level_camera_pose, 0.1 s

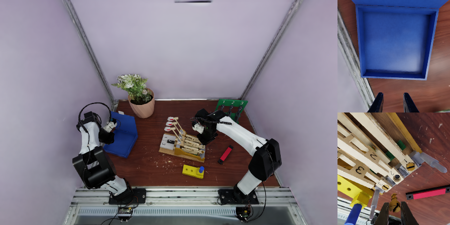R 207 742 385, 0 100 2, 83 -1 55, 14. L -369 742 400, 6 98 19, 96 0 -30, 24. Camera 884, -1 77 64, 100 1 0
R552685346500600502583499555014 L408686350506598519596500470024

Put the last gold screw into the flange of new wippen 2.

R552691349500600503587498549000 L408686350506598519595500470024
